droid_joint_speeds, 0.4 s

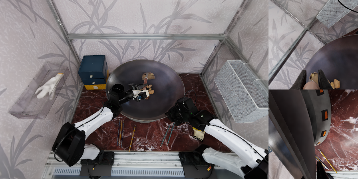R joints 34 59 44 -38 -9 94, 225 -127 164, 43 46 -78, -70 -37 -61, 6. L joints -30 79 49 31 29 49, 325 8 319, 50 -87 1, -55 -33 -77, 19. Camera -117 70 881, 60 1 -80, 1 -100 -1

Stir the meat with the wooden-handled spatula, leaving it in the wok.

[0.00, 0.00, 0.00, 0.00, 0.00, 0.00, 1.00, -0.03, 0.06, -0.09, 0.01, -0.02, -0.05, 1.00]
